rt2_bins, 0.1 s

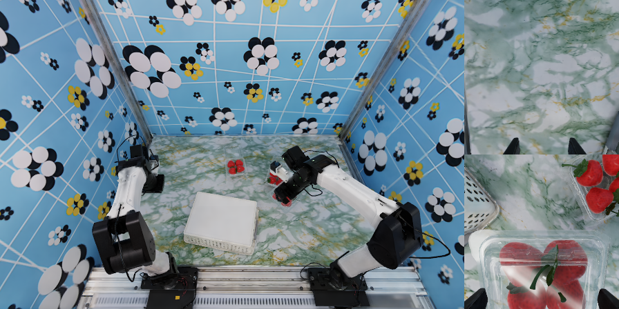R 282 -141 156, 17 15 -97, 64 -77 0, 88. L 299 393 153, 24 8 -97, 5 -100 -7, 40. Camera -117 71 885, 63 1 -77, 0 -100 -1

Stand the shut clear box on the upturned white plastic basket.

0 126 137 129 129 128 129 24 128 128 128 128 128 128 145
